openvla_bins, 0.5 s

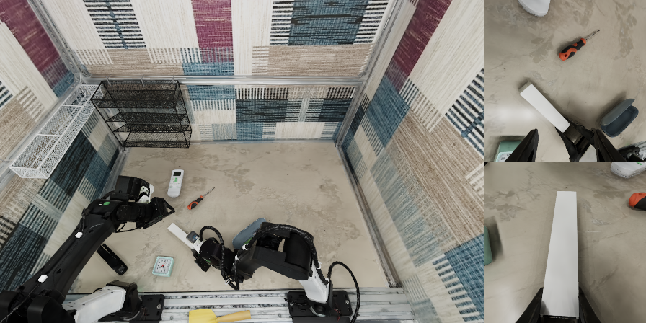R -173 328 869, -69 -1 73, 56 -65 52, 28. L -270 185 802, 39 25 89, 83 -51 -22, 55. Camera 890, -1 -64 -77

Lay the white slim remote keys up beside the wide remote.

131 109 108 122 129 131 28 131 121 126 178 145 155 154
